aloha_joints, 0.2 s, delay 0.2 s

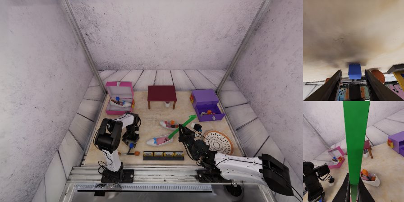R joints 63 56 14 40 44 28, 240 -105 214, 96 29 -2, 25 -86 -45, 13. L joints -17 104 60 -69 3 2, 197 240 23, -39 8 -92, -31 -95 5, 51. Camera -139 71 902, 65 2 -76, 0 -100 -2
[-0.294, 1.823, 1.049, -1.205, 0.049, 0.043, 0.53, 1.094, 0.972, 0.245, 0.691, 0.774, 0.492, 0.14]

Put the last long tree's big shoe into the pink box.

[-0.299, 1.836, 1.040, -1.179, 0.054, 0.030, 0.52, 1.096, 0.978, 0.245, 0.697, 0.782, 0.486, 0.00]
